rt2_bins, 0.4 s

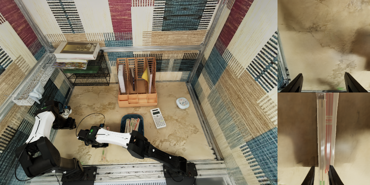R 171 182 27, 17 0 -99, 1 -100 0, 26. L 254 401 129, 13 0 -99, 0 -100 0, 71. Camera -112 -59 915, 63 -1 -77, -3 -100 -1

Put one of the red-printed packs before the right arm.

0 128 127 126 129 127 128 247 128 128 128 128 128 128 60
